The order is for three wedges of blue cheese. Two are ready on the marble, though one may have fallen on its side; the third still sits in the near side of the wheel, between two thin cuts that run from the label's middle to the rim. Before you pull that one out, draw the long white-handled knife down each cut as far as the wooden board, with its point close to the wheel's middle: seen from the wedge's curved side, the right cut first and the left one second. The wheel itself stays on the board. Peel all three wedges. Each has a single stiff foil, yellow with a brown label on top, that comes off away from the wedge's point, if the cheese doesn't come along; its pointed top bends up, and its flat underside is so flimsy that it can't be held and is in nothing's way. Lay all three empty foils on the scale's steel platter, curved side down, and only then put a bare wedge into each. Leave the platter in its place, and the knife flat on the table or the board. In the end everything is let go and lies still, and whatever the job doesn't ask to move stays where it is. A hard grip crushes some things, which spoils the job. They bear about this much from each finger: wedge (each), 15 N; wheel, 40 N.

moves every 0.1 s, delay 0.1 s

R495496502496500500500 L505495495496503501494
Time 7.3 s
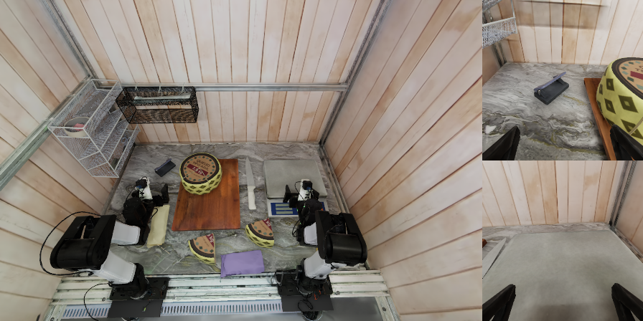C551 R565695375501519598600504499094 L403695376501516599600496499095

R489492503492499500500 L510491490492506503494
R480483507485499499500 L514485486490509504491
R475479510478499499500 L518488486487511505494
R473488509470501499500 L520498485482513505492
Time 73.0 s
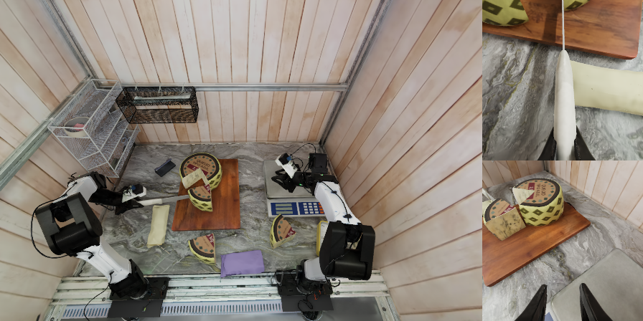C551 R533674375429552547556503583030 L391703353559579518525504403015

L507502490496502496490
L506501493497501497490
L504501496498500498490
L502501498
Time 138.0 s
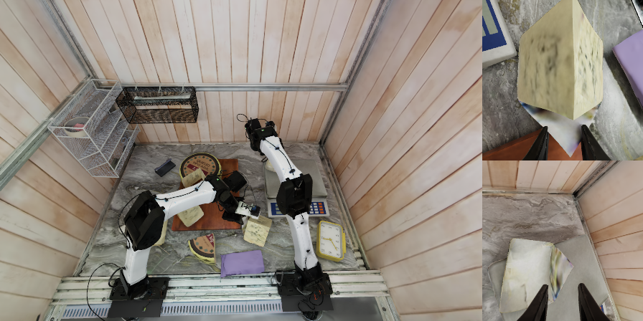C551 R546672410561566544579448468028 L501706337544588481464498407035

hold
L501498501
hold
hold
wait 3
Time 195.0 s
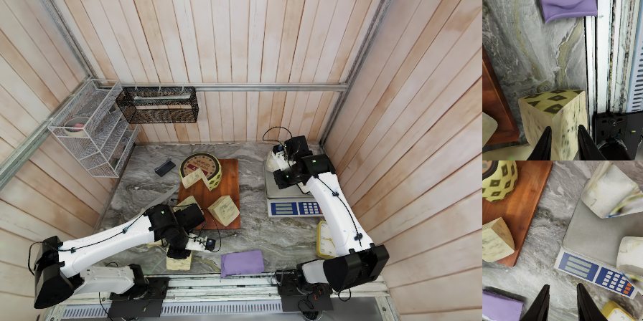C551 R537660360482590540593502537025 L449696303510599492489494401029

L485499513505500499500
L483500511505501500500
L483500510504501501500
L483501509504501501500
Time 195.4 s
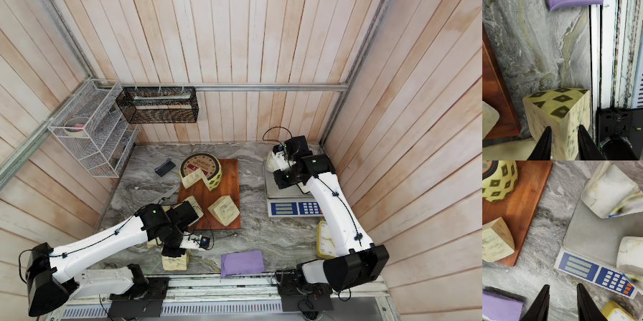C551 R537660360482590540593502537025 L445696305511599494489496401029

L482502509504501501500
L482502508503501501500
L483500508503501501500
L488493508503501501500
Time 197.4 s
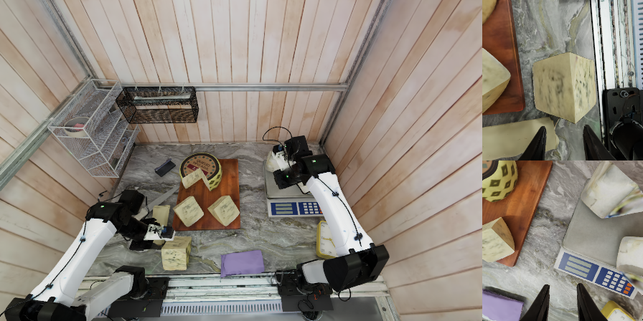C551 R537660360482590540593502537025 L425692310542591495491499400040

L495501500500504493500
L498500500500504495500
L501499499500503497500
L501499499500502498500
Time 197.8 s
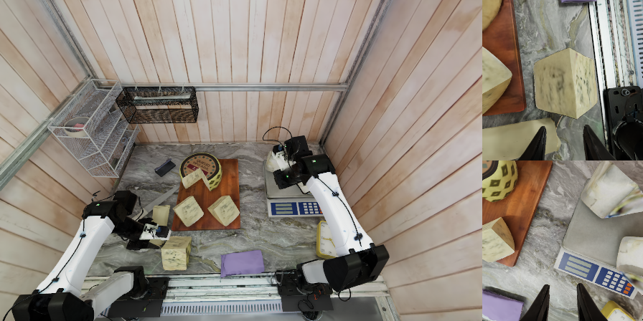C551 R537660360482590540593502537025 L424692310547588494489499401040

hold
hold
hold
hold
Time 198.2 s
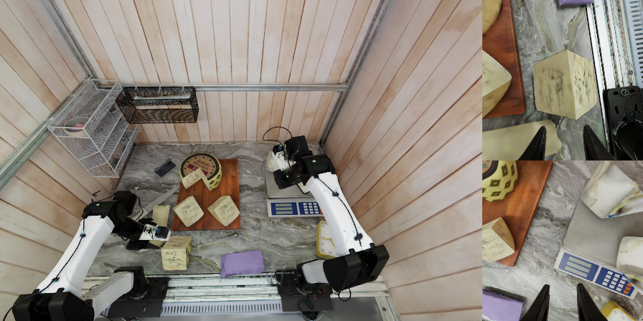C551 R537660360482590540593502537025 L424692310548588494487500401040

hold
hold
hold
L500508498500498500500
L500516495500496499500
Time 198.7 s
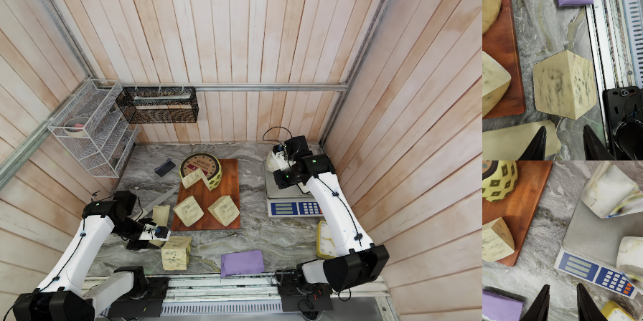C551 R537660360482590540593502537025 L424692310548587493487499401040

L501523493500494499500
L501523495502493500500
L501519502503495500500
L500516506503496500500
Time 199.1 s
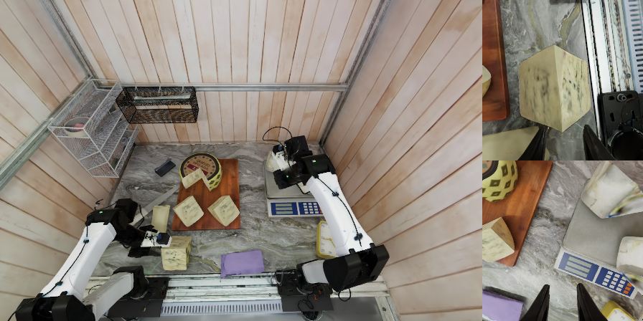C551 R537660360482590540593502537025 L424699305549587492491496400040

L500514509503497500500
L499514509503497500500
L499509509503498500500
L499506507502498501500
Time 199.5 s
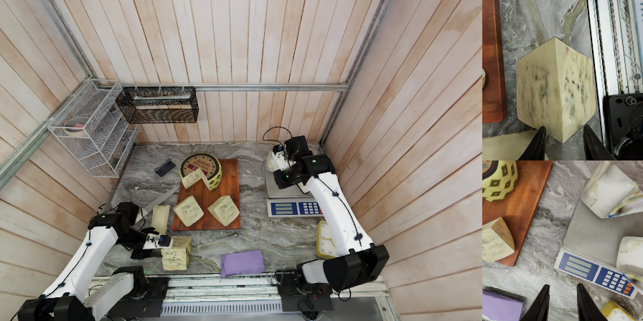C551 R537660360482590540593502537025 L425703306550587495492499400040

L499504505501498501495
L499503504501498501495
L499502503501499501495
L499502502500499501495
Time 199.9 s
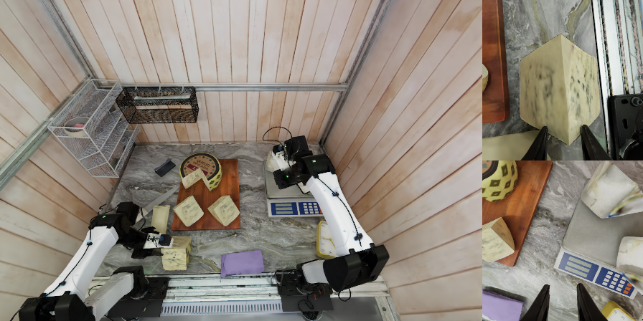C551 R537660360482590540593502537025 L425704307550587496492500400036

L499502501500499501495
L499502501500499501495
L498502501500499501495
L496501501500500501495
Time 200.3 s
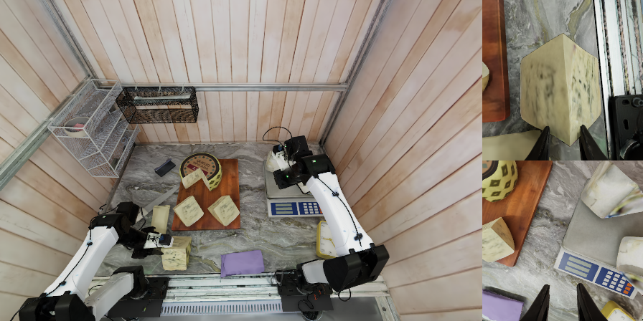C551 R537660360482590540593502537025 L424704307550587497494500400031

L494501501501500501495
L493501501501500501495
L491502500501501502509
L490503500501502502495
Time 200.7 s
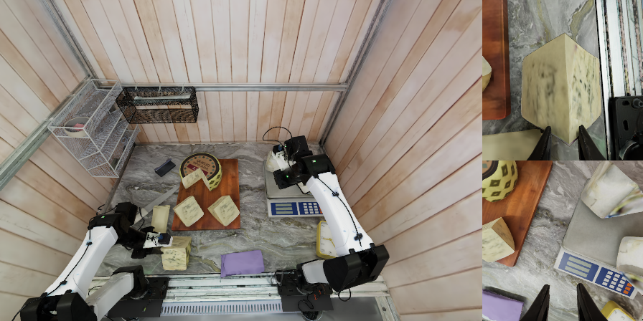C551 R537660360482590540593502537025 L424704307551586498496500400028

L488504500501503503495
L487504500501503503495
L486504500501503504495
L486504501501504505495
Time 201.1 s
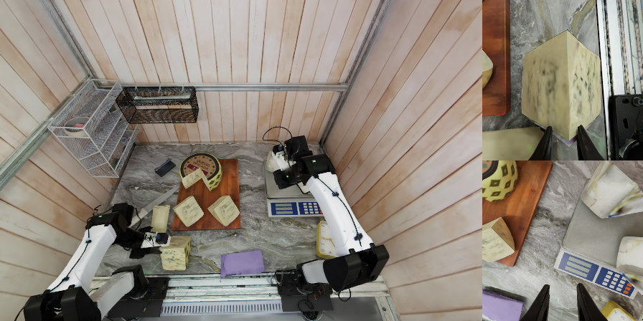C551 R537660360482590540593502537025 L423704307553585498497499400026

L488504500501504505495
L490503500501504505509
L491503500501503505500
L491503500501503505500
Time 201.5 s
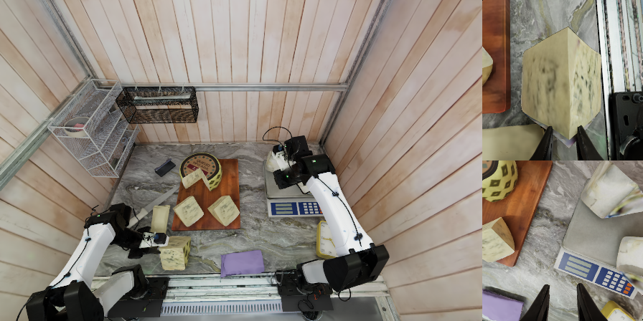C551 R537660360482590540593502537025 L421704307553585498497499400026

L491503500501503505500
L491503500501503505500
L493503500501503505500
L494502501501502504500
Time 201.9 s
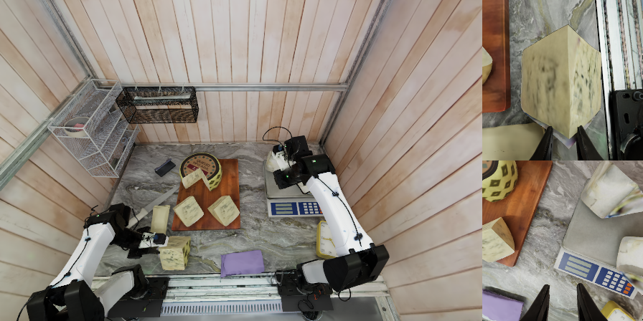C551 R537660360482590540593502537025 L421704307552585498495500400026

L496501501500501503500
L498500501
hold
L503499500
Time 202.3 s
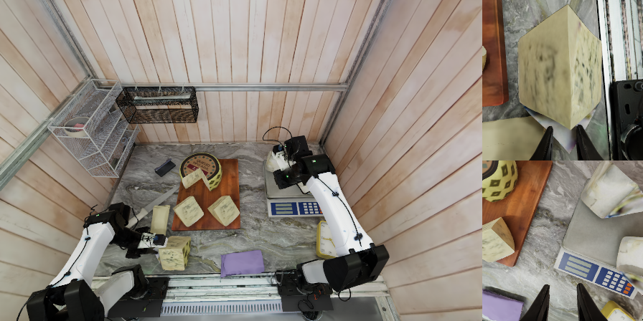C551 R537660360482590540593502537025 L418705307547588497494500400026

L505498500500499497500
L505498500500499497500
L505498499500499497500
L505498500500499497500
L505498500500499497500
L505498499500499497500
L504498499500499497533
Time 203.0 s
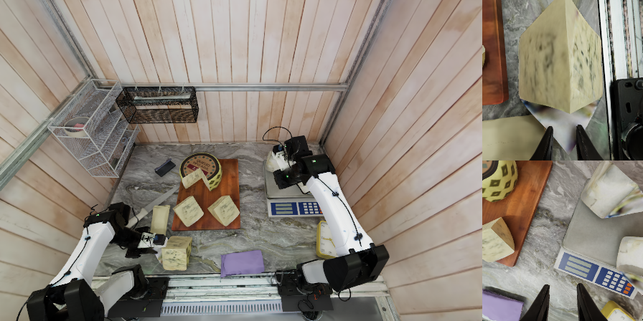C551 R537660360482590540593502537025 L418705308547588497494500400025

L504499499499500497533
L502500499499500499519
hold
hold
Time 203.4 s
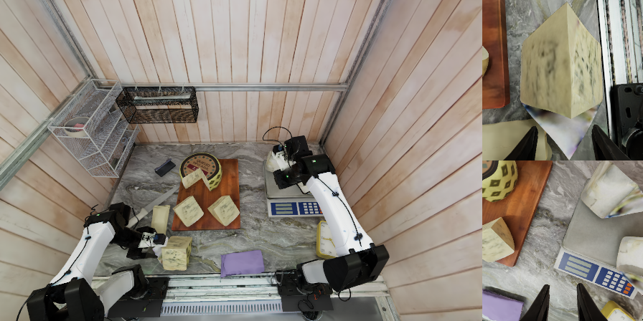C551 R537660360482590540593502537025 L419705308550587497494500400058

hold
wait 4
L498490499500500501509
L498480499500500501509
L498471500500500501514
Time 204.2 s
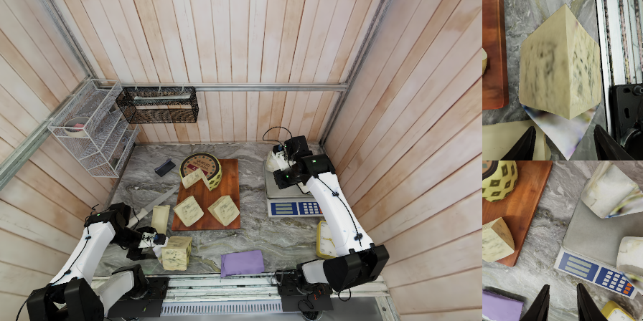C551 R537660360482590540593502537025 L419704307550586496494499400064

L498466501500500501509
L501474498496493501508
L503482495492487501500
L508485495487474501509
